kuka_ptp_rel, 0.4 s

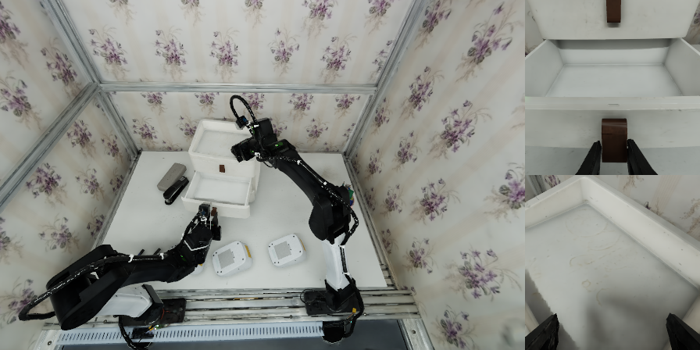R joints 28 122 118 -31 -4 -7, 517 -1 271, 70 47 -55, 59 -81 7, 89. L joints -49 78 17 42 -36 -12, 293 118 127, 95 -17 -27, -18 -98 -1, 20. Camera -145 -16 882, 64 -7 -77, -6 -100 3

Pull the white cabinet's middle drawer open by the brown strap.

R: PTP_REL {A1 0.00, A2 0.03, A3 0.06, A4 -0.07, A5 0.00, A6 0.00}
R: GRIP(89.9)
L: PTP_REL {A1 0.01, A2 0.31, A3 0.21, A4 0.09, A5 0.02, A6 -0.03}
L: GRIP(7.2)
